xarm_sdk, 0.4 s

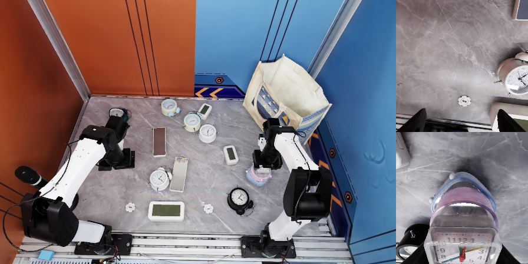R 290 -307 99, -1 0 -100, 1 -100 0, 57. L 248 256 162, 10 2 -100, 14 -99 -1, 78. Camera -139 -19 964, 57 -2 -82, 1 -100 3
right.set_servo_cartesian([290.3, -307.2, 99.0, 179.8, 0.6, 0.8])
right.set_gripper_position(513)
left.set_servo_cartesian([248.0, 255.9, 161.8, -179.5, -5.7, 7.8])
left.set_gripper_position(706)

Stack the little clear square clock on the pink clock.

right.set_servo_cartesian([290.3, -307.8, 88.2, 179.9, 1.1, 0.8])
right.set_gripper_position(140)
left.set_servo_cartesian([248.0, 256.0, 161.9, -179.5, -5.8, 7.7])
left.set_gripper_position(703)
